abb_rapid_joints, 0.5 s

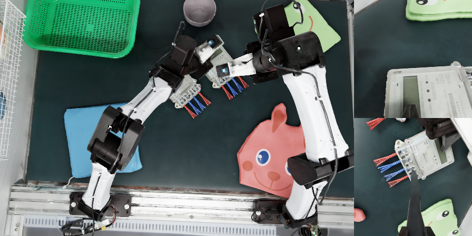R joints 20 126 138 -87 -1 -85, 431 -133 213, 21 11 -97, 93 27 23, 18. L joints -29 135 94 4 21 16, 510 -40 64, 48 -67 -57, -82 -58 -1, 0. Camera 175 59 940, 13 1 -99, 4 -100 0
T_ROB_R: MoveAbsJ [20.3,126.3,137.6,-87.3,-1.4,-84.7], vmax, fine, tool0;
T_ROB_R: g_MoveTo 17.9;
T_ROB_L: MoveAbsJ [-28.6,134.6,93.6,3.5,20.8,16.3], vmax, fine, tool0;
T_ROB_L: g_MoveTo 0.0;

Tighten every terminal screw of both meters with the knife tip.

T_ROB_R: MoveAbsJ [18.6,124.6,138.2,-88.2,-1.7,-84.9], vmax, fine, tool0;
T_ROB_R: g_MoveTo 0.0;
T_ROB_L: MoveAbsJ [-28.7,135.0,93.4,2.3,21.0,16.7], vmax, fine, tool0;
